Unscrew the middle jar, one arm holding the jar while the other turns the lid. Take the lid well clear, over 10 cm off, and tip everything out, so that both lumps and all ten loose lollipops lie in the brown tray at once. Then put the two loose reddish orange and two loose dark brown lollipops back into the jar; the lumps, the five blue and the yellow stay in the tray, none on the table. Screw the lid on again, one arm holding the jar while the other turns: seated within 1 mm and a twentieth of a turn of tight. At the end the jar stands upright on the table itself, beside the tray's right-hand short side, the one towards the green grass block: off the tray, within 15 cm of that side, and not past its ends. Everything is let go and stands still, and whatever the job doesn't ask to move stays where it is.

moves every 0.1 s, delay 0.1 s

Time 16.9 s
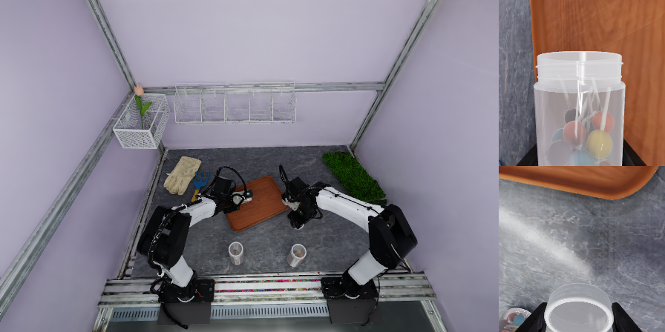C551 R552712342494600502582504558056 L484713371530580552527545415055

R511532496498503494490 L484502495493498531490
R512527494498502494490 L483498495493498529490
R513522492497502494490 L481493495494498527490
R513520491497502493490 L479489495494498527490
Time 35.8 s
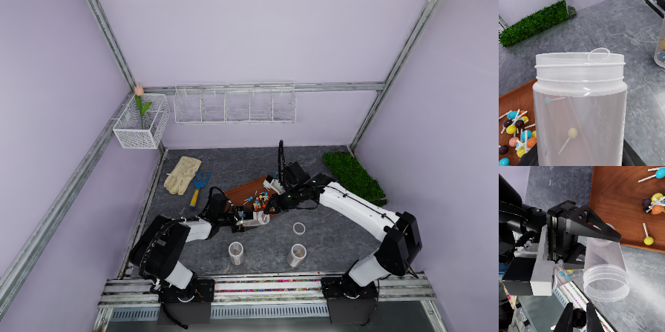C551 R515680339432573493565564541013 L507705342590540518506530405055

R518518503497504488500 L501498499
R513515500497503490500 L501498500
R509512499497502493500
R505509499497501496500
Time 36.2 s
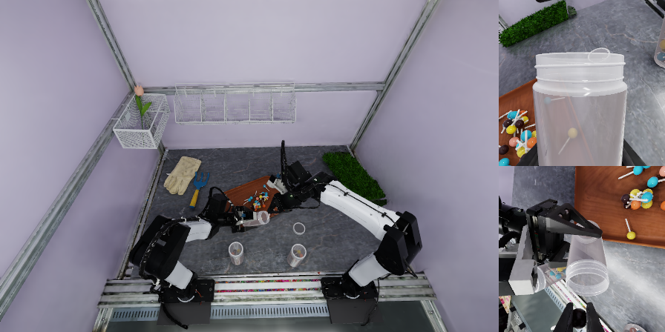C551 R519682340437577495570560538013 L507705342590540518506530405055

R503506499498500498500 L501498500
R501503499
hold
hold
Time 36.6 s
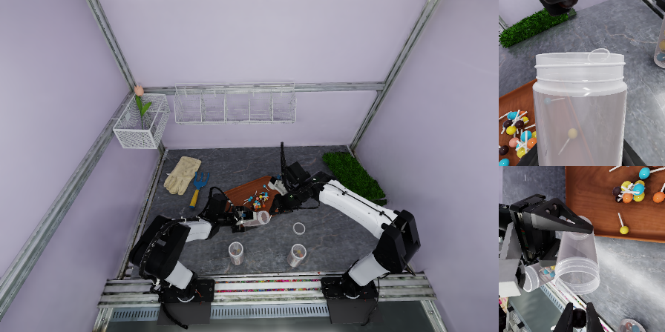C551 R521684340440580493573558537013 L508705342590540518505530405055

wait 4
R494499502500501501500
R490499504501502501500
R484501505
R479502507
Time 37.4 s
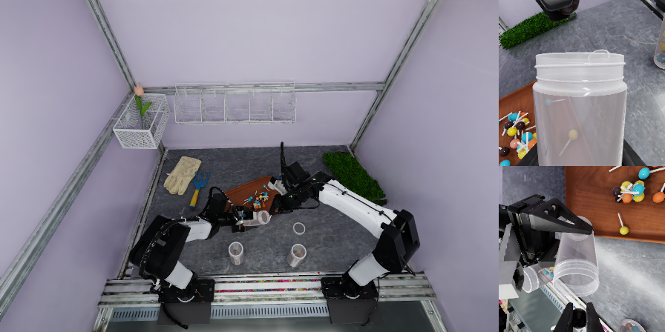C551 R520685340440580494573558536013 L508704342590540518505531405055

R480503504501501501500
R484504502501500501500
R490502501
R493500502
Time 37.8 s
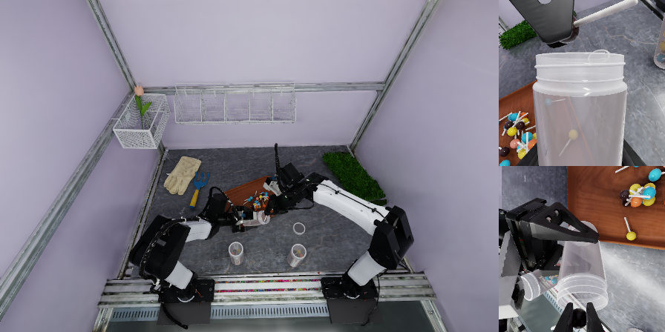C551 R516687340440580493573558536013 L508704342590540518505531405055

R495500501
R495500501
R496500501
R496501500
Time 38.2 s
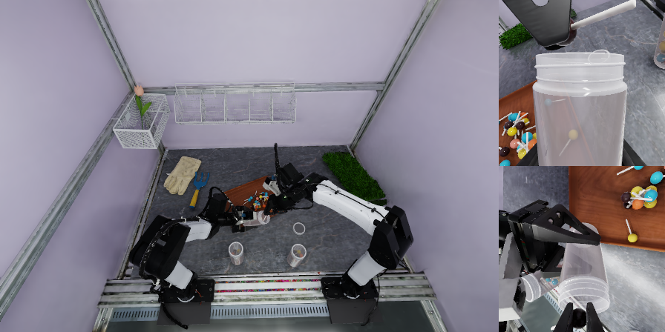C551 R516687340440580493573558537013 L508704342590540518505531405055

R496501500
R497501500
hold
hold
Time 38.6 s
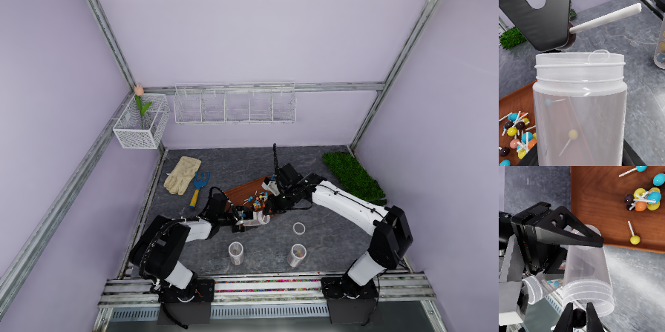C551 R515686340439579494573558537013 L508704342590540518505531405055

hold
hold
hold
R501501500499500500514
R501500500499500500511
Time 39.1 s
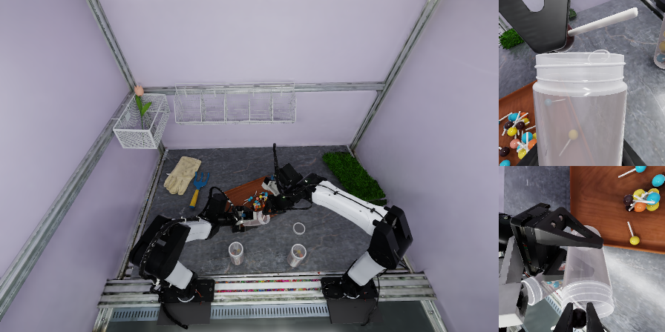C551 R514687341440579494573558536015 L508704342590540518505531405055

R501500499499500500507
R501500499
hold
hold
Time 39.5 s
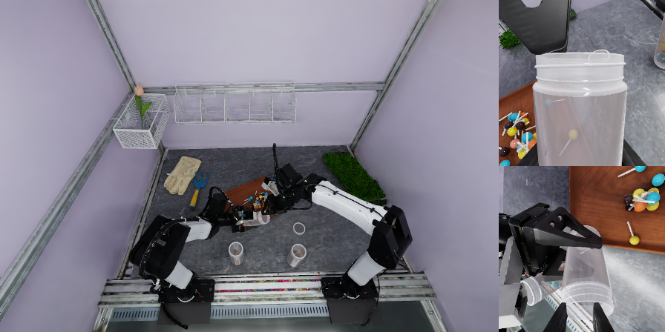C551 R514687341440580494573558536024 L508704342590540518505531405055

R506498496498499498500
R512496492497498497500
R519491493497499495500
R523484496499500494500
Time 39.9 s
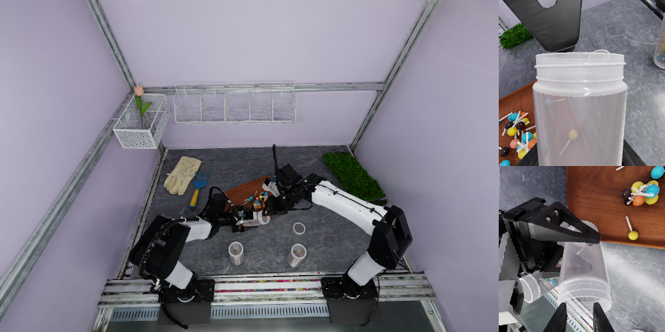C551 R516688339442581492574557535024 L508704342590540518505531405055

R522482507502502492500
R521484515504504489500
R517494523505506485500
R514508529505507480500
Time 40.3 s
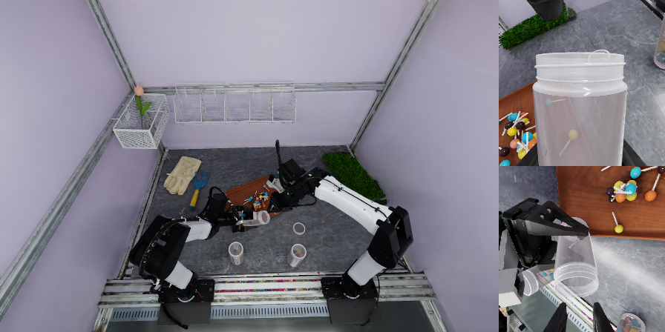C551 R520683342447584494579552533024 L508704342590540518505531405055

R511524536504509476500
R510532540503511473500
R506538542503511473500
R502541540504510474500
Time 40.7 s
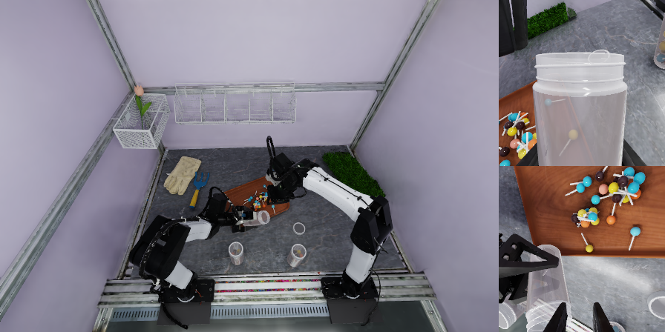C551 R521690354465594501590533528024 L508704342590540518505531405055

R501542532503508477500
R501540526502507480500
R502533521501505484500
R501526518501504487500
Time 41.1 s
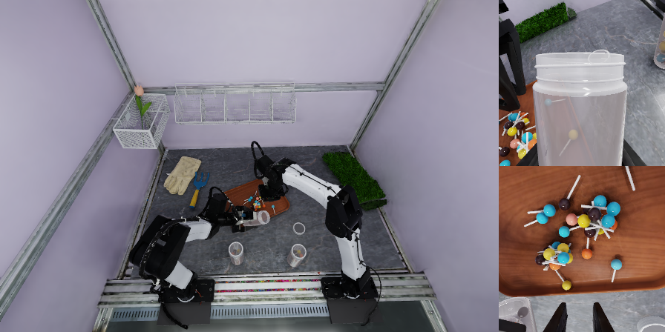C551 R519705365485599504596514522024 L508704342590540518505531405055

R500518512501503490500
R499512507500501493500
R500505502500501495500
R502502500500500496500
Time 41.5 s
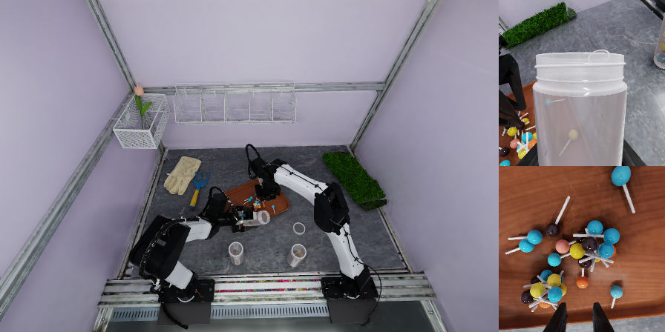C551 R517711369491599505598508520024 L508704342590540518505531405055

R504500498500501496500
R503500498500500496500
R503500498500500497500
R503499498500500497500
R503500498
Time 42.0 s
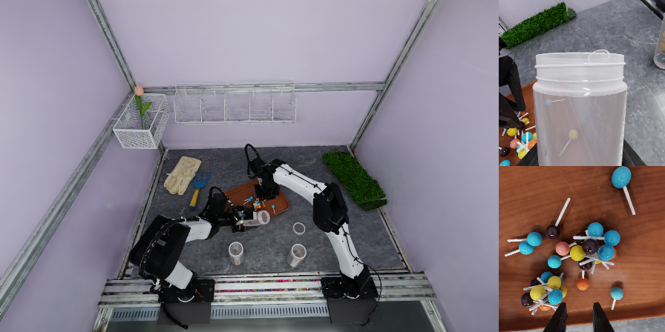C551 R517712370492600505598506520024 L508704342590540518505531405055

R502500499
hold
hold
hold
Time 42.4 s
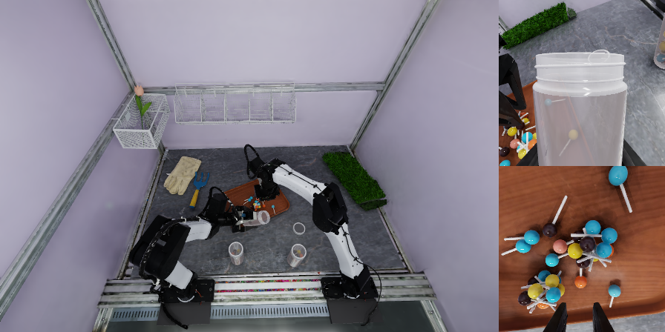C551 R518711369494600505598504520024 L508704342590540518505531405055

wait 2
R500505499499500499500
R499510499
R500519497497500497500
R500526496496500496500
R501527496495500496500
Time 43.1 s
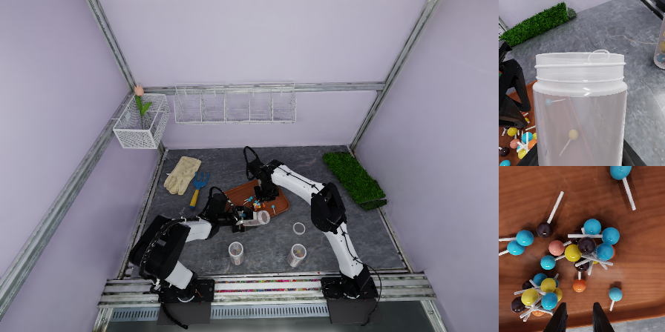C551 R518714369496600504598503520024 L508704342590540518505531405055

R501525498496500497500
R500516500
R499509502499500500500
R498504502
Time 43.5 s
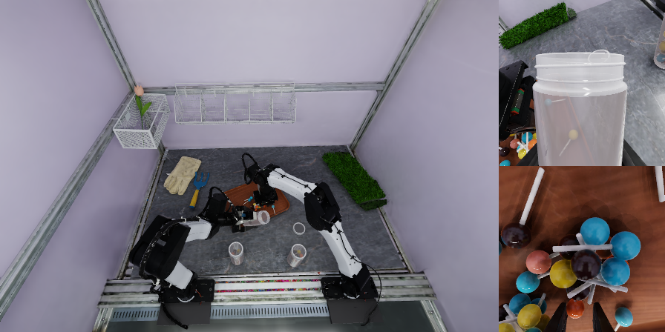C551 R518722367501600498598499520024 L508704342590540518505531405055

R498503502
R499501502
R498500502
R498500502
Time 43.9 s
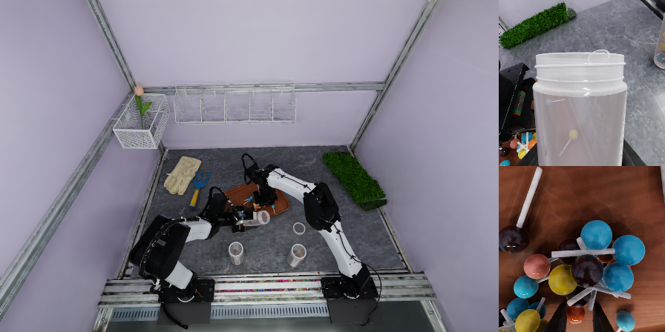C551 R518723368501600498598499520024 L508704342590540518505531405055

R499500502
R499501501
hold
R499501501500500501484
R500501500500500500484
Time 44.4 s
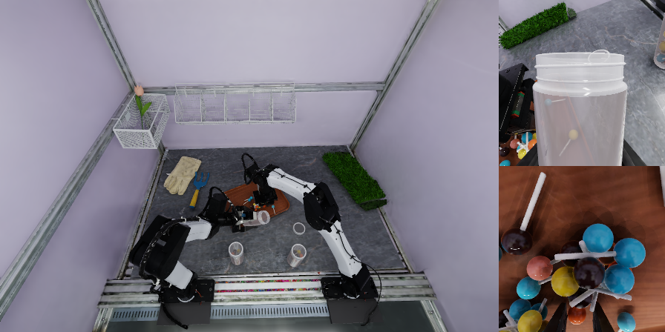C551 R518723368501600498598499520020 L508704342590540518505531405055

R500501500500500500492
R501501499500500500495
R501501499500500500495
R501501499499500500495
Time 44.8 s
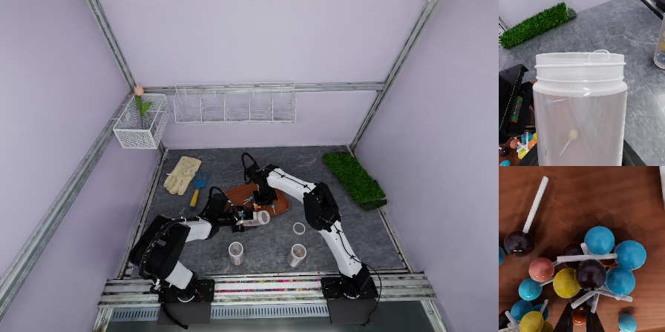C551 R518723368501600499598500520013 L508704342590540518505531405055

R503498493499501499504
R504495488
R508487482497501497500
R512479475495501496500
R510464475495502497500
R506450477496503499500
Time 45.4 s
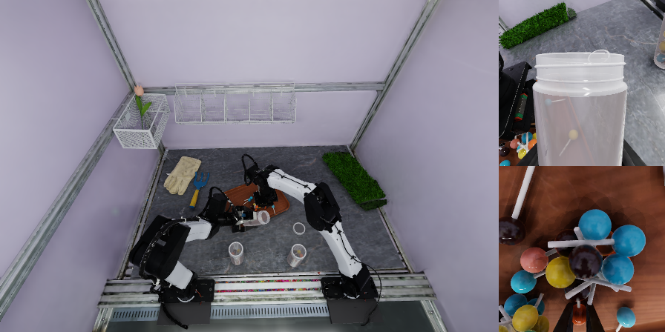C551 R519723365503600496598498519013 L508704342590540518505531405055

R494433485502513509500
R482421493507522518500
R479414489510536529500
R480413483510547536500
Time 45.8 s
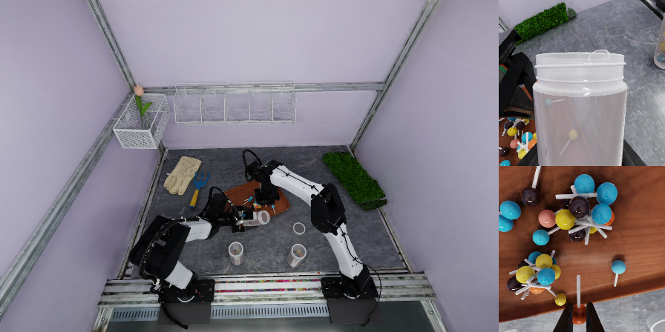C551 R518709362496600497600504506013 L508704342590540518505531405055

R489422473509551538500
R492429471508552539500
R494443472508547536500
R497453475508542533500
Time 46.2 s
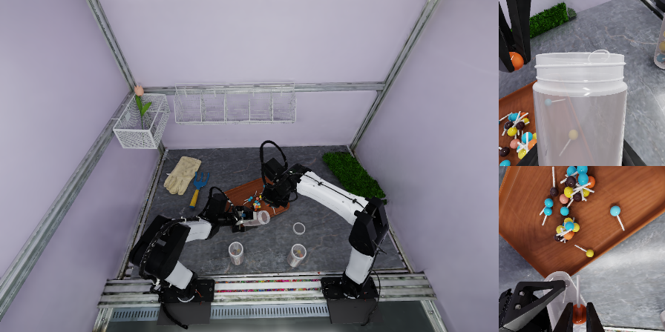C551 R519689351469594514587534463013 L508704342590540518505531405055

R497465480508534528500
R498472486508529523500
R493482493508521519500
R490489498508516515500
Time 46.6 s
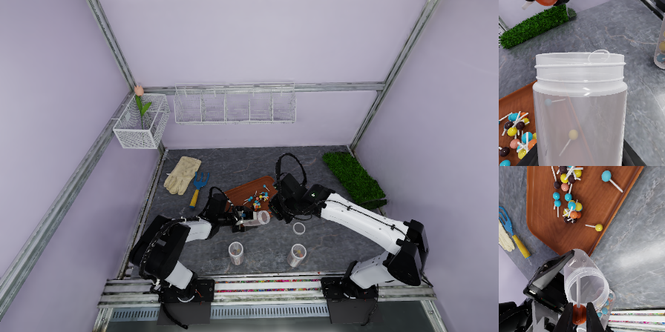C551 R520682340456585528562552441013 L508704342590540518505531405055

R487498503507509511500
R485503506507505507500
R488504507505502504500
R491506505504501501500
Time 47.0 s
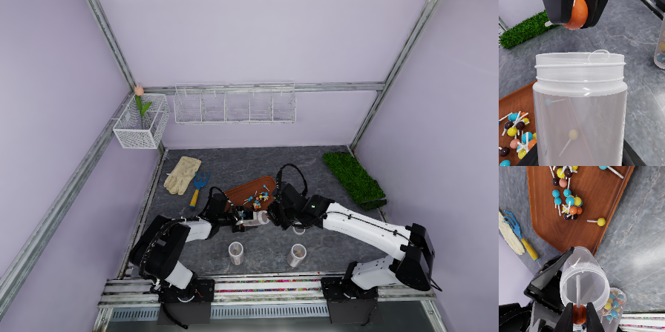C551 R517686338453582533554557438013 L508704342590540518505531405055

R495504505503501500500
R498501503503501501500
R498496504504501502500
R499495504504501502500
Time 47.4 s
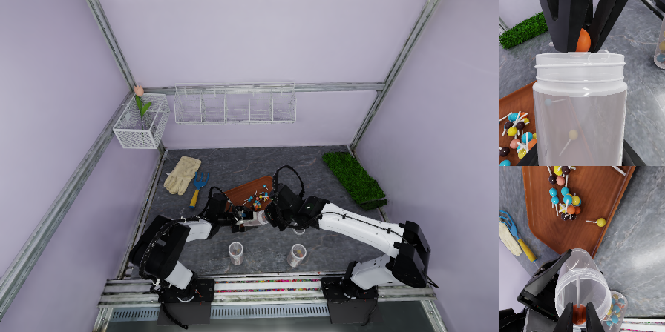C551 R516688338454582533555556438013 L508704342590540518505531405055

R499494504504501502500
R499494504504501502500
R499494503503501502500
R499494502
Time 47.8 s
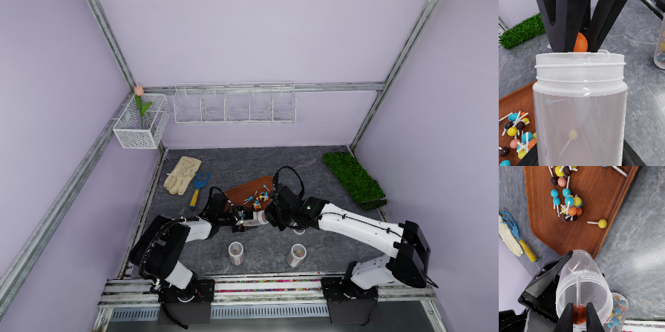C551 R516689339454582534554557438013 L508704342590540518505531405055

R499494501
R500495500
R500496499
R500497499
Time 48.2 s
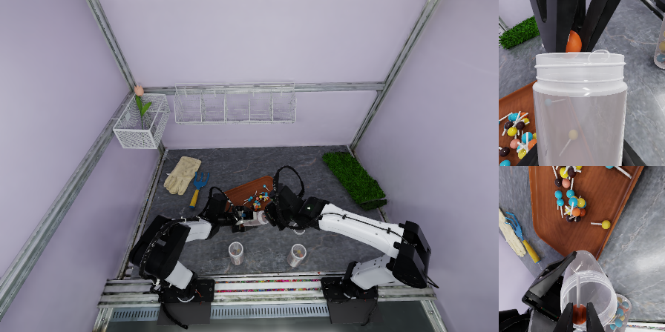C551 R515688340453581536554558439013 L508704342590540518505531405055

hold
hold
hold
R501501500500500499514
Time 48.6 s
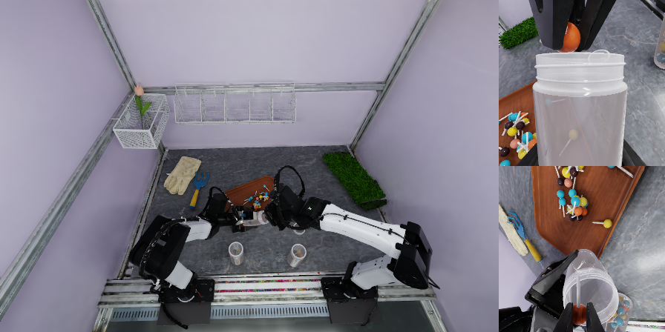C551 R515687339452580536553559439013 L508704342590540518505531405055

R501501500500500499511
R500501500500500499506
R500501499
R500501500
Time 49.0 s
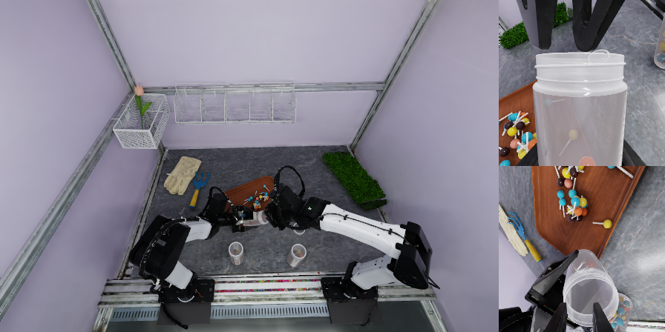C551 R515687339453580536553559439024 L508704342590540518505531405055

hold
hold
R506500496498499498500
R512499492497498496500
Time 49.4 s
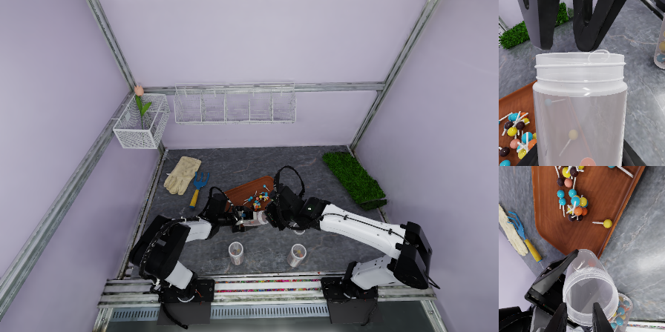C551 R515687339453580536553559439024 L508704342590540518505531405055

R516492490498496495500
R518484490499494496500
R513480497500491496500
R507480504501488496500
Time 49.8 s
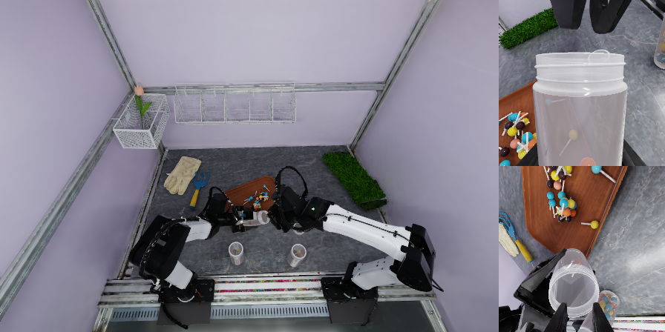C551 R519686336456583534558555440024 L508704342590540518505531405055

R501489515501484492500
R496501521501481489500
R492516531499477484500
R492525536498475481500
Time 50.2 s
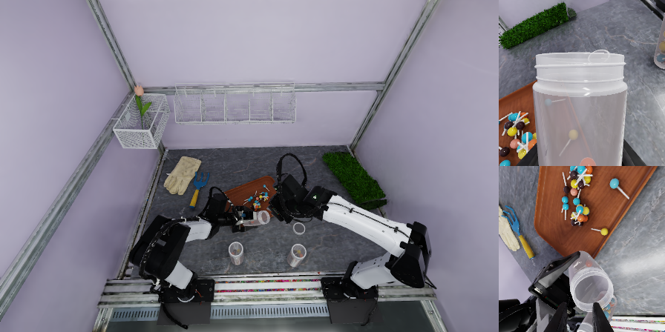C551 R519682343458585531568553449024 L508704342590540518505531405055

R490532545498473479500
R489536549499472478500
R489542549498474480500
R491547546497477481500
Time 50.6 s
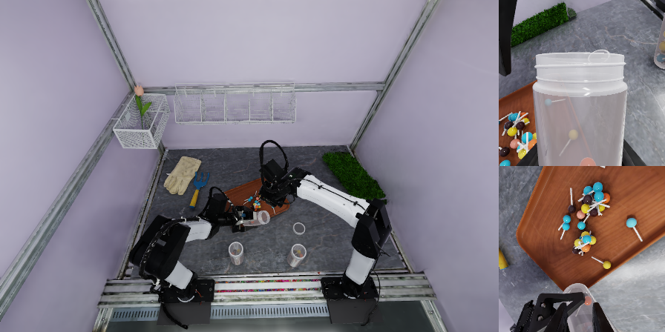C551 R514691359470592523586537465024 L508704342590540518505531405055

R495545539497481483500
R497542535497484484500
R498534528497488487500
R498529525498490489500
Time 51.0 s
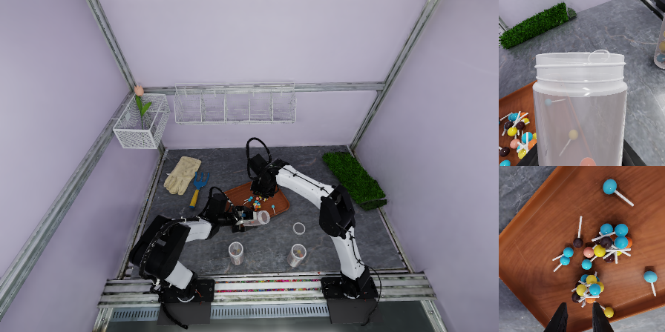C551 R509705373480596517595523480024 L508704342590540518505531405055

R499523519498494493500
R499519516498497496500
R502514510498499497500
R505510506498499498500
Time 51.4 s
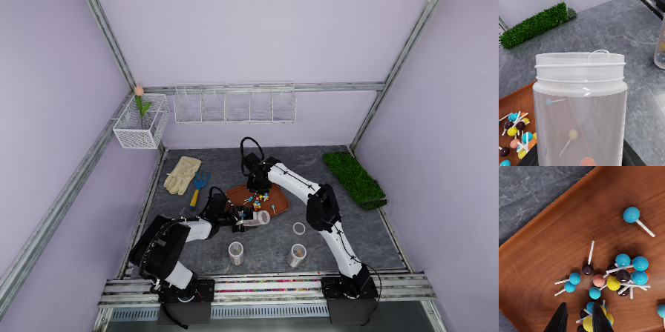C551 R506710380484597517597519486024 L508704342590540518505531405055

R506509502498499497500
R506509501497499498500
R506509501497500498500
R506509501497500498500
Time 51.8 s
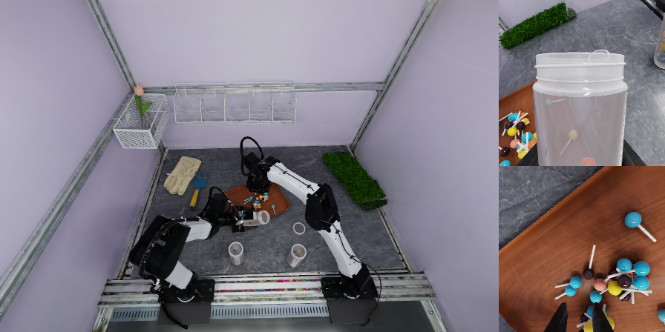C551 R506710380484597517597518487024 L508704342590540518505531405055

R504508501
R503506500
R501503499
R499500499
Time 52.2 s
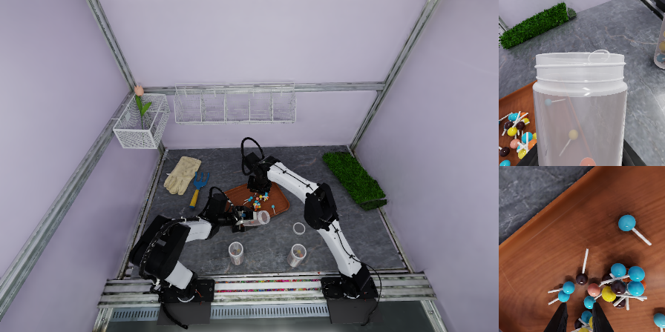C551 R508712381486598515598516486024 L508704342590540518505531405055

hold
R498499500
hold
hold
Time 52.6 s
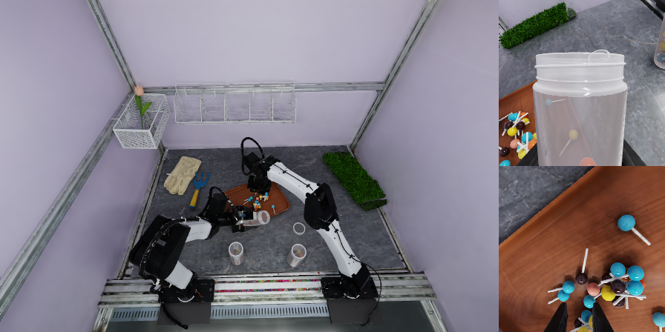C551 R508712381486598515598516486024 L508704342590540518505531405055

hold
R498506501
R498510502
R497519504499500499500
R496526505498500498500
R496527506
R496523506499500499500
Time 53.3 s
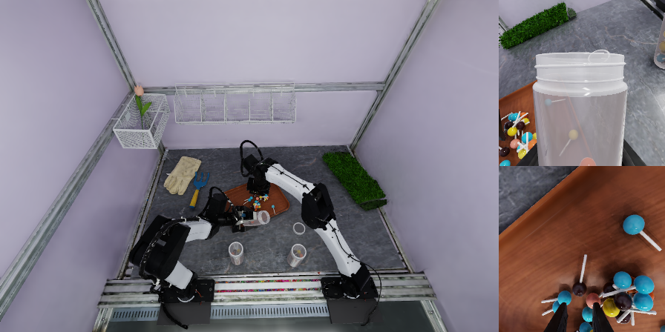C551 R507718381488598513598514486023 L508704342590540518505531405055

R497513505
R496506505501500500500
R497504505
R498504504
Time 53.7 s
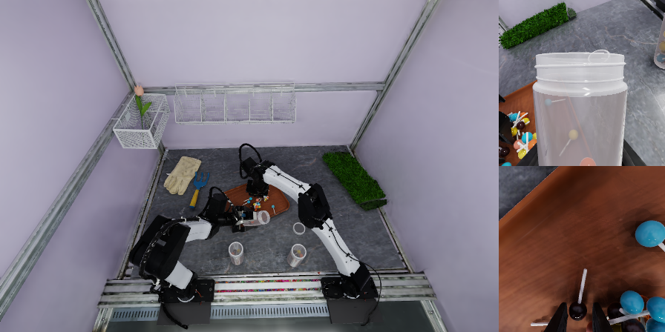C551 R507722382489599511598512486023 L508704342590540518505531405055

R500504501
R501504501
R501504501
R501504501
R501504501
